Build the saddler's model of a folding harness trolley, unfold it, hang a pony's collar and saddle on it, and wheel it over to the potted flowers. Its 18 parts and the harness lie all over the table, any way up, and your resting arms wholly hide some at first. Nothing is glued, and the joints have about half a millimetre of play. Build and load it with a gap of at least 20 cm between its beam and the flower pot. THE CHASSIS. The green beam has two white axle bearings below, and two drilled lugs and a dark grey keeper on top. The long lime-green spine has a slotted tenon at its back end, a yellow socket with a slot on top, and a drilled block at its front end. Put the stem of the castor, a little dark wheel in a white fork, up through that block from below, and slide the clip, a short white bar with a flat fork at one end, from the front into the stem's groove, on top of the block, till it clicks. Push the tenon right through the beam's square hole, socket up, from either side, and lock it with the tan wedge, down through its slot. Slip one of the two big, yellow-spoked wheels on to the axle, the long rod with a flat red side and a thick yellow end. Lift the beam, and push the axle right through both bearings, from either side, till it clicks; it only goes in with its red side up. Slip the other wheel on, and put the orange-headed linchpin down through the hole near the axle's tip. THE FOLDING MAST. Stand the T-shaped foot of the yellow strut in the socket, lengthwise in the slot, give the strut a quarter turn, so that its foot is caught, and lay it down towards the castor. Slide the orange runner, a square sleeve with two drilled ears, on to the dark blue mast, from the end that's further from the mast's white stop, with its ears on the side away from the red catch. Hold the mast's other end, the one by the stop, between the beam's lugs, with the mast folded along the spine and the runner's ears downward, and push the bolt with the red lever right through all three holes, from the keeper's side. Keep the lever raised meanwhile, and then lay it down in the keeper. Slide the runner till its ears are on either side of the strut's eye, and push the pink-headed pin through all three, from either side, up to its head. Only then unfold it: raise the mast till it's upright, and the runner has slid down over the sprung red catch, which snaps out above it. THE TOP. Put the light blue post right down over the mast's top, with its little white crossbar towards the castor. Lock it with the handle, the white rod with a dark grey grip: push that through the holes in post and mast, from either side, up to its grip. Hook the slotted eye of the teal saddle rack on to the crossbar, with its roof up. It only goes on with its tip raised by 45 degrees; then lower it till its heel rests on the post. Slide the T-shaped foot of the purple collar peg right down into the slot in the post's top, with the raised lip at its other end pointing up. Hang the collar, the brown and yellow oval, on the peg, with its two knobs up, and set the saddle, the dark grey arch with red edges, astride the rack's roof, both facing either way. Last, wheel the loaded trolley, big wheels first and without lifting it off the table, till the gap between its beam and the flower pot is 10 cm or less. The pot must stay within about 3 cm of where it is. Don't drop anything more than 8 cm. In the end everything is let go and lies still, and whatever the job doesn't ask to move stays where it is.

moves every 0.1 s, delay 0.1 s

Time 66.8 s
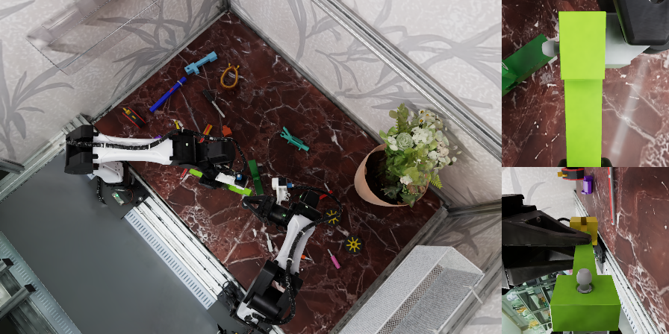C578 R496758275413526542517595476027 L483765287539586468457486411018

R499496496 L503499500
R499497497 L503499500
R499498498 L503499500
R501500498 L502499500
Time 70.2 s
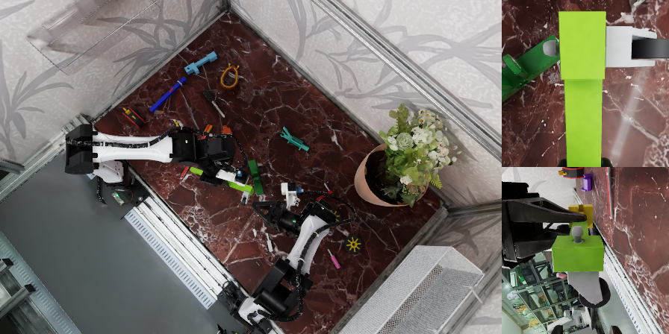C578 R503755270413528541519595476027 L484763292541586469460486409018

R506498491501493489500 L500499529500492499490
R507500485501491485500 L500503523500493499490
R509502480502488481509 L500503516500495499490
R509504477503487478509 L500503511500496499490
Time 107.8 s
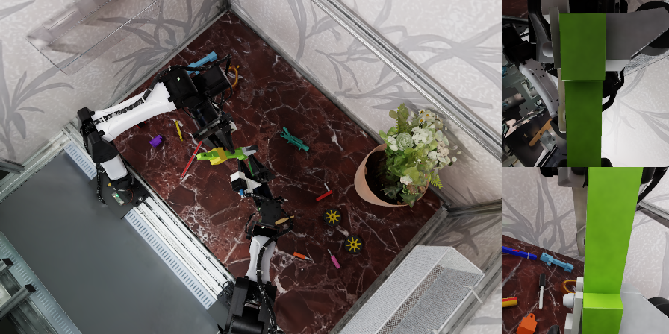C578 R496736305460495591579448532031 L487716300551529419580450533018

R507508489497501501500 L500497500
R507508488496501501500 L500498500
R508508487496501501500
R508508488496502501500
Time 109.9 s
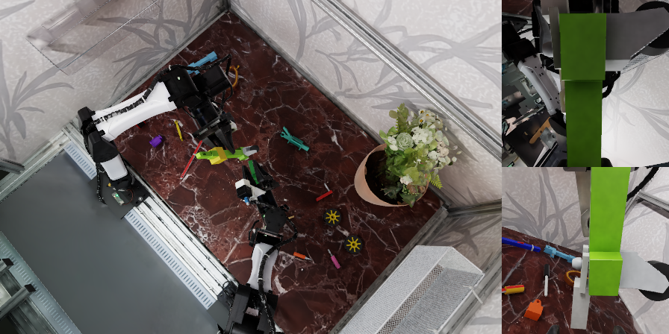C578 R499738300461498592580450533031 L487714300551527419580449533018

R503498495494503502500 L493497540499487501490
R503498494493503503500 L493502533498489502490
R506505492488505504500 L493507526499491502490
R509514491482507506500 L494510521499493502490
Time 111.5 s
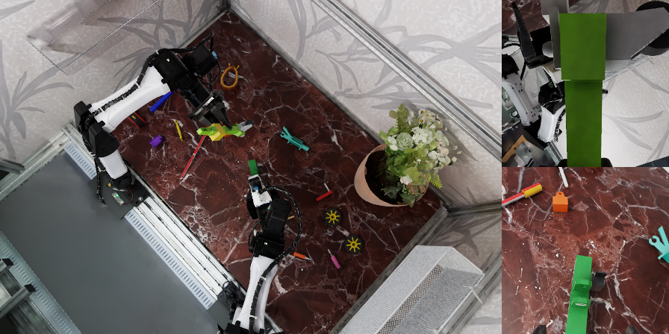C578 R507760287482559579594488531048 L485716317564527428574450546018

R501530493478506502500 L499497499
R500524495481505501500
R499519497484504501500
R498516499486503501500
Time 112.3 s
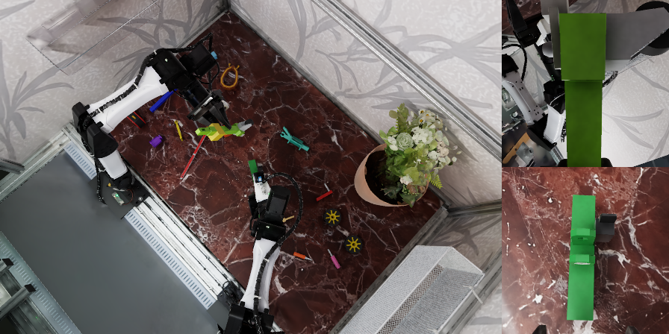C578 R509772283487581558597497525048 L485715316564527428573450546018

R496511503489502501500
R496509502492501501500
R496506500494501501500
R496504501496500501500
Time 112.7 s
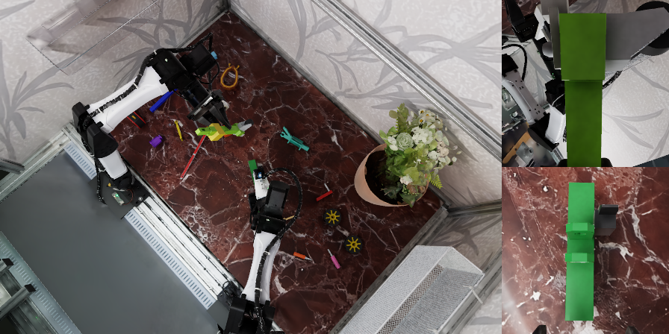C578 R510774284488585551597499524048 L485715316564527428573450546018

R496503503
R496502504
R496502503
R498502501
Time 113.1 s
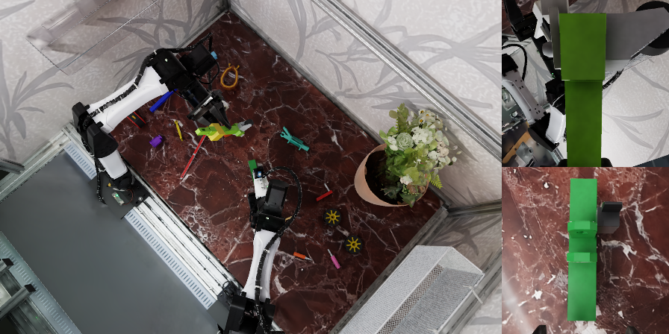C578 R509774284488586550597500524048 L485715316564527428573450546018

hold
hold
hold
hold
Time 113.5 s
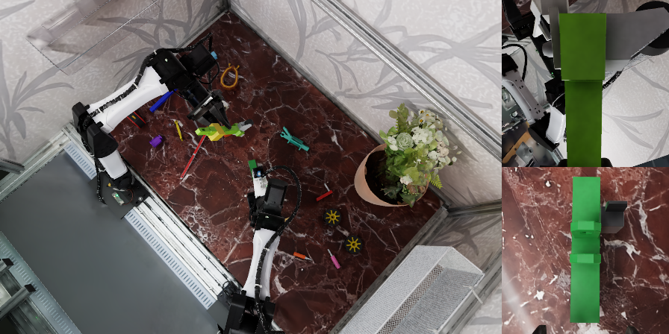C578 R509775284487587549597501524048 L485715316564527428573450546018

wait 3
R499504503
R499509505
R498513508
R497513511
R497512511
R498512512
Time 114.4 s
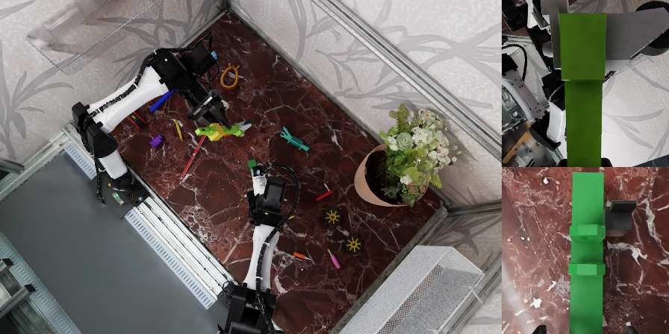C578 R508779286487587547597502524048 L485715316564527428573450546018

R499512511
R499511510
R499508509
R499507508
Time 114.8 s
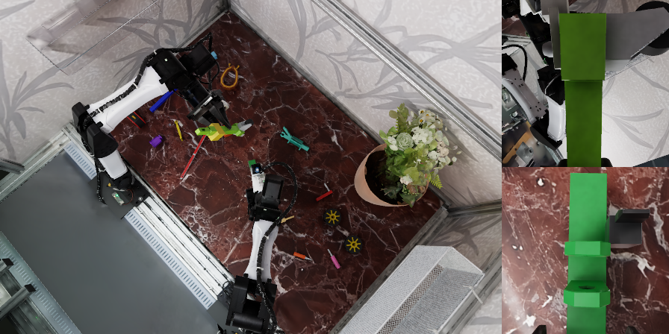C578 R507783288487587547597501524048 L485715316564527428573450546018

R499507507
R499508507
R499505505
R499505505
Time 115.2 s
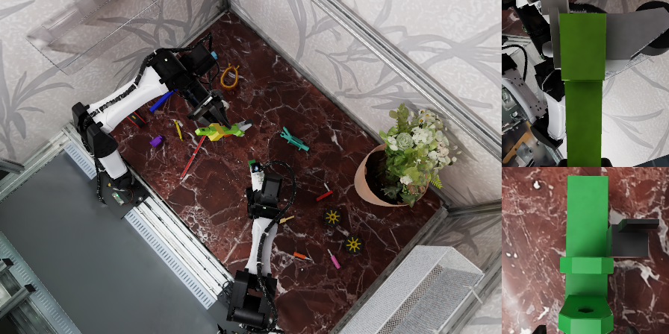C578 R507785290487587548597501524048 L485715316564527428573450546018

R499505504
R499504504
R499503502
R500502502
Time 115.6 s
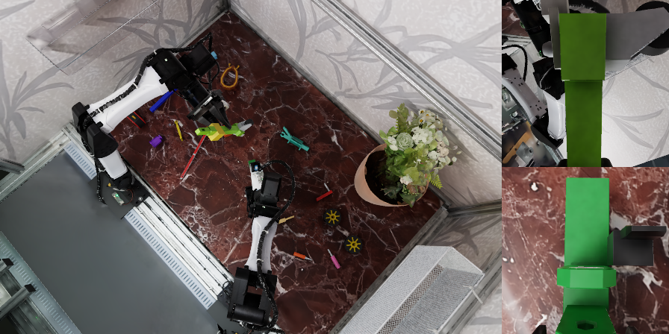C578 R507786291487587548597501524048 L485715316564527428573450546018

hold
hold
hold
hold
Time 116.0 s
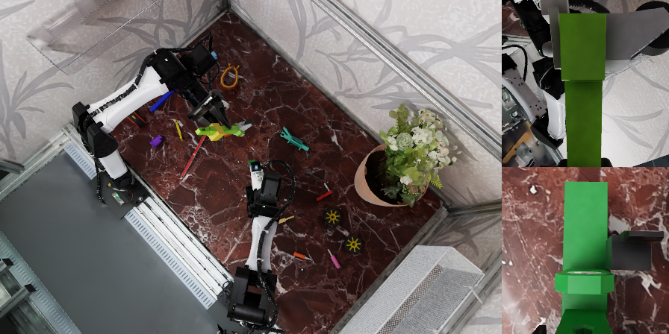C578 R507786291488586549597501524048 L485715316564527428573450546018

R499502498
R499502498
R499502497
R499502497
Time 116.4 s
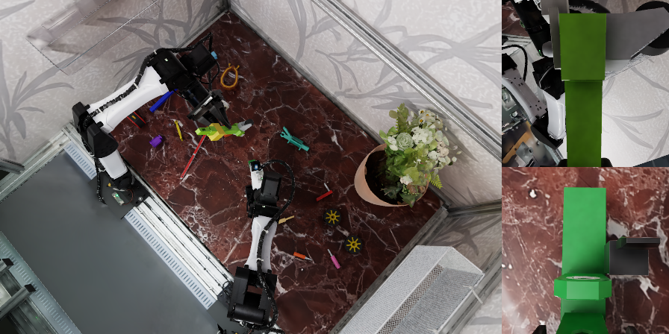C578 R507786292488586549597500524048 L485715316564527428573450546018

R499502497
R499502498
hold
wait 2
R500500499500500501460
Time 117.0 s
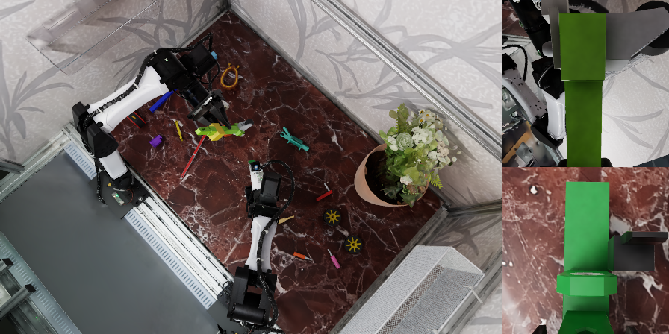C578 R507787291488586549597501524048 L485715316564527428573450546018

R500500499500500501460
R500500499500500501472
R500500499500500501477
R500500499500500501477
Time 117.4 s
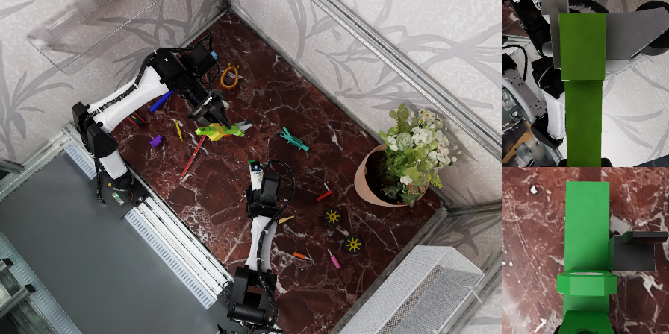C578 R507787291488586549597501524024 L485715316564527428573450546018

R500500499500500501477
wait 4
R500495500 L500499498503502497490
R500491499500500500490 L500498497506503494490
R500487499 L500498495511506490490
R500482499 L500499495515507486490
R501478499499498500490 L499500493518508483490
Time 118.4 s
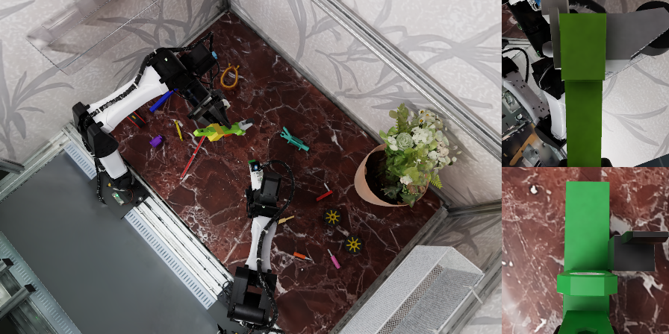C578 R507787291487586549597501524024 L485714316564527428571444542018

R503474499499497499490 L499503491520509482490
R506467500498491499490 L498504490521509481490
R508461501498486498490 L498505489523509481490
R511454503499480499490 L497507488523509480490
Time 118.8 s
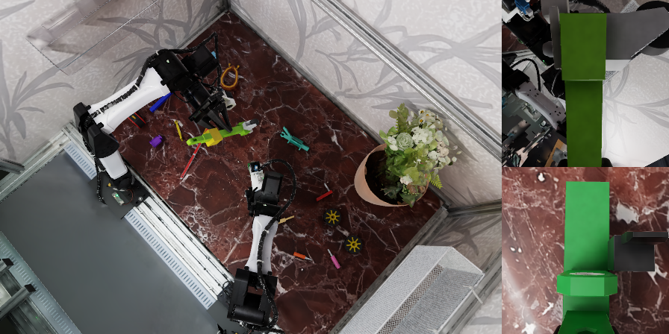C578 R507784288485589542596504526024 L486714314562527426564428527018

R512452504500475500490 L496505487525509479490
R511457500500472502490 L495504486525509478490
R510464494499470504490 L496504486525509477490
R507469490499469506490 L497506486525509476490
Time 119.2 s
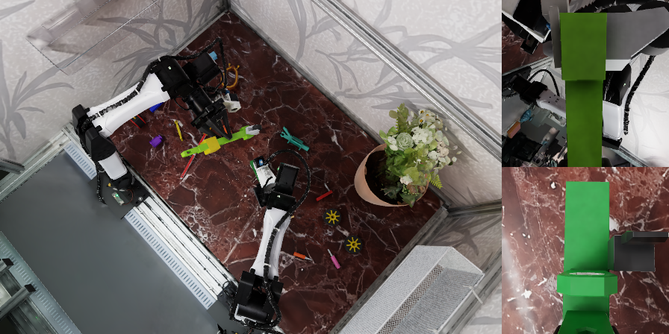C578 R513773289477590537590505544024 L485717310560529425553416509018

R506469489500469508490 L498507487525508476490
R504471490503470510490 L498507487525508476490
R502473490505471511490 L499506487526508475490
R497480491506474512490 L500506487526508475490
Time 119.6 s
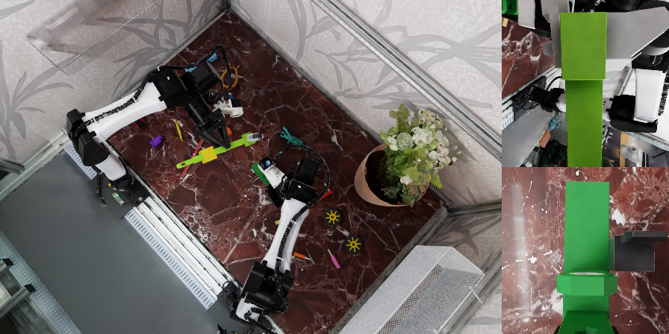C578 R518767288464589527576510565024 L485719305558530425537407491018

R494484492506478511490 L500507487525508474490
R490486495505484509490 L501508488525508474490
R490485497505490507490 L501508489525507474490
R491483500505494506490 L502507489525507473490
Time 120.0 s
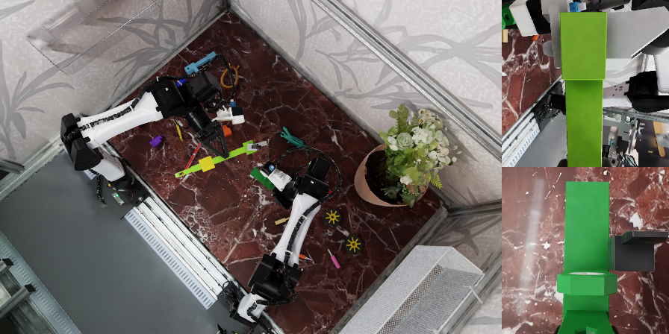C578 R519767285454586521562514577024 L484722299557532424517405473018

R493483502505496505490 L502506488525507473490
R494484502504497504490 L503506488525507472490
R495484502504498504490 L503506488525507471490
R496486502503499504490 L503506489525507471490
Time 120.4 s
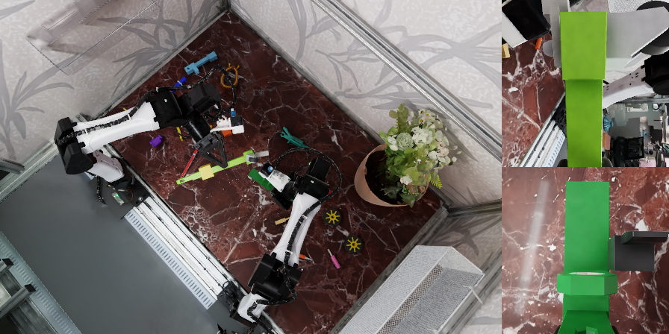C578 R518766285452585521559514579024 L484726294556533424496409458018

R497491501502499503490 L504506489525506471490
R498494500 L505505490524506470490
R499498499 L505505489524506470490
L506504490524506470490
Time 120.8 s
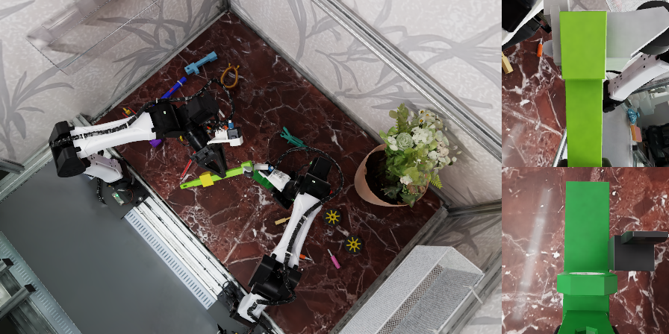C578 R517763286449583523558513580024 L483730288556533424474420446018

L506504490524506469490
L506504489523505469490
L506504489523505468490
L507503490523505468490
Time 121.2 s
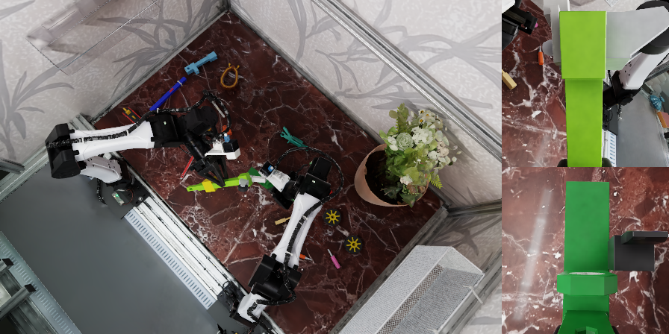C578 R517763285449583523558514581024 L483734283555533424454436439018

L508501490523504467490
L508501491522504467490
L507501490522504467490
L508500490522504466490
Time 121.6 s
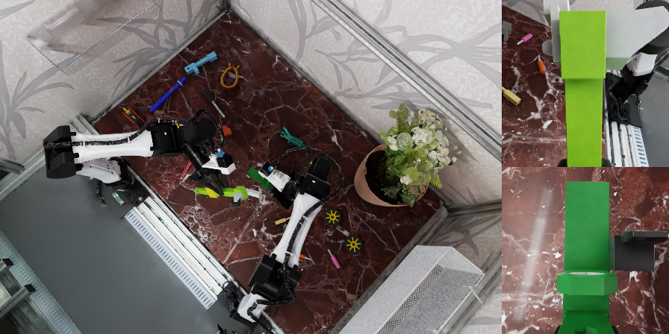C578 R517763285449583523558514581024 L483738277556532423437457436018

L508500490522503466490
L508499490521503465490
L509498491520503465490
L509497492520502464490
